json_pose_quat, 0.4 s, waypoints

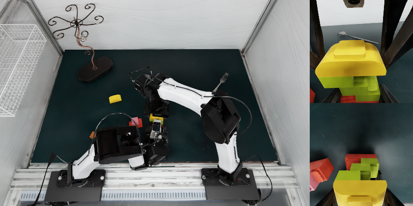R 257 -17 91, -2 2 -100, -12 -99 -2, 63. L 240 -22 38, 98 -12 -15, -13 -99 -3, 56. Camera -115 -15 861, 50 1 -87, -1 -100 -1
{"right": {"position": [0.257, -0.017, 0.091], "rotation": [0.009, -0.998, 0.059, 0.011], "gripper": 0.063}, "left": {"position": [0.240, -0.022, 0.038], "rotation": [0.030, 0.757, -0.061, 0.650], "gripper": 0.056}}

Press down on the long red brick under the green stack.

{"right": {"position": [0.255, -0.021, 0.086], "rotation": [0.006, -0.998, 0.057, 0.008], "gripper": 0.023}, "left": {"position": [0.242, -0.023, 0.040], "rotation": [0.045, 0.753, -0.041, 0.655], "gripper": 0.055}}
